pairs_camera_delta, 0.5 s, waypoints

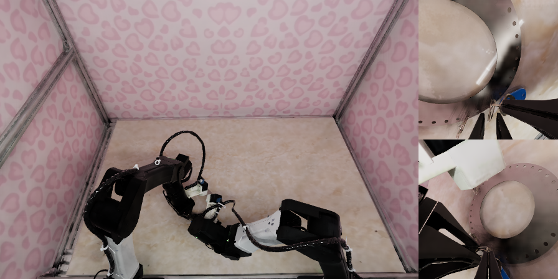R -50 280 877, -45 -14 88, 80 37 47, 2. L -82 276 884, 25 80 55, 58 33 -74, 14. Camera 879, -1 -64 -77

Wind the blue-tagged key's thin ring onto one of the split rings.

R: position x=+1 y=+1 z=+0 rotation rx=+0.0 ry=+0.1 rz=-0.1 grip=-2 | L: position x=+0 y=+3 z=-2 rotation rx=+8.6 ry=+5.2 rz=-10.9 grip=-1
